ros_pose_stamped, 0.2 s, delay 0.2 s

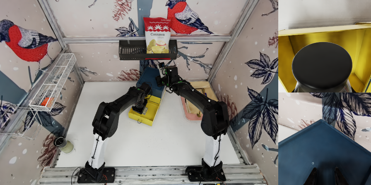R 551 -75 235, 80 33 -50, 38 -93 -1, 33. L 391 51 81, 19 -8 -98, 87 -44 21, 46. Camera -125 66 884, 64 0 -77, -1 -100 0
right_pose: {position: {x: 0.5506, y: -0.0746, z: 0.2348}, orientation: {x: -0.851, y: -0.166, z: -0.488, w: 0.099}}
right_gripper: {position: 0.0328}
left_pose: {position: {x: 0.3912, y: 0.0507, z: 0.0808}, orientation: {x: 0.846, y: 0.522, z: 0.061, w: 0.087}}
left_gripper: {position: 0.0458}

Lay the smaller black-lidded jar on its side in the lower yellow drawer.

right_pose: {position: {x: 0.5390, y: -0.0771, z: 0.2075}, orientation: {x: -0.874, y: -0.176, z: -0.444, w: 0.089}}
right_gripper: {position: 0.0331}
left_pose: {position: {x: 0.4117, y: 0.0372, z: 0.0473}, orientation: {x: 0.840, y: 0.501, z: -0.006, w: 0.209}}
left_gripper: {position: 0.0253}
